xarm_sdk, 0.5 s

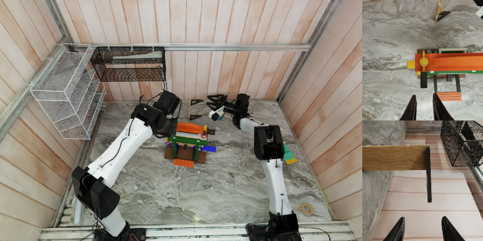R 637 -103 124, 48 88 -1, 2 0 100, 49. L 355 117 249, 49 -9 -87, -18 -98 0, 22. Camera -123 71 887, 63 -2 -78, -2 -100 0
right.set_servo_cartesian([636.6, -103.1, 124.0, 90.8, -1.1, 151.4])
right.set_gripper_position(445)
left.set_servo_cartesian([354.8, 117.4, 248.7, -179.8, -29.7, -10.5])
left.set_gripper_position(199)

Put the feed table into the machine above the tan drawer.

right.set_servo_cartesian([629.2, -76.5, 134.4, 89.8, -0.3, 154.1])
right.set_gripper_position(451)
left.set_servo_cartesian([354.8, 117.4, 248.6, -179.8, -29.7, -10.5])
left.set_gripper_position(193)
